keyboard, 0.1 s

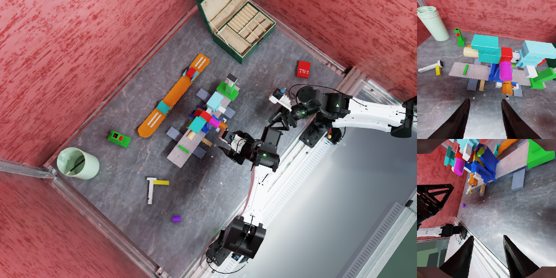R 244 1187 307, -82 51 -27, 23 72 65, 47. L 65 1135 226, -70 57 43, 49 -5 87, 49. Camera 1323, 0 98 20, 100 0 0

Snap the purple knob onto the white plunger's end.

L> a4 s7 q1 l1
